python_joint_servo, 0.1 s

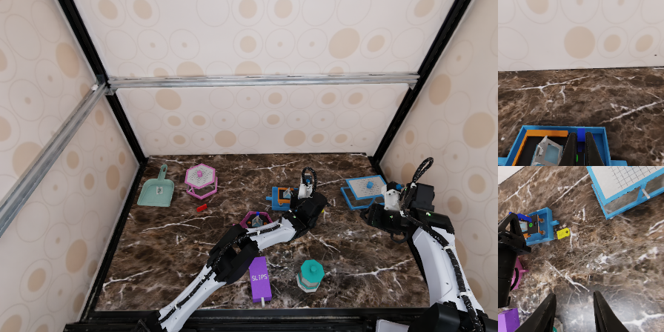R joints -17 74 64 -48 -22 5, 326 -337 190, 57 23 -79, -15 -92 -37, 37. L joints -53 151 122 8 -48 -17, 502 -153 109, 97 -5 -24, -5 -100 1, 6. Camera -109 38 907, 67 2 -74, 2 -100 -1
right.servo_j([-0.290, 1.289, 1.120, -0.842, -0.391, 0.090])
right.gripper.move(0.037)
left.servo_j([-0.919, 2.642, 2.132, 0.134, -0.840, -0.292])
left.gripper.move(0.006)

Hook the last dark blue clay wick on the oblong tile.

right.servo_j([-0.293, 1.276, 1.121, -0.825, -0.405, 0.087])
right.gripper.move(0.038)
left.servo_j([-0.927, 2.679, 2.184, 0.106, -0.841, -0.289])
left.gripper.move(0.000)
